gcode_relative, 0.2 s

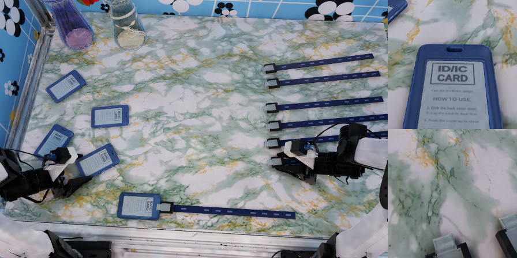R 262 -231 13, 20 83 -52, 97 -24 -1, 35. L 243 309 13, 43 -73 -53, -86 -51 1, 68. Camera 3 -5 852, 39 1 -92, 1 -100 -1

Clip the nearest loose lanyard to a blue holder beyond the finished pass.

T1 G91 G1 X-25.3 Y11.1 Z17.3 A-0.3 B0.4 C0.9 S14.2
T2 G91 G1 X-5.0 Y-5.1 Z24.1 A-2.3 B0.1 C-1.0 S52.9
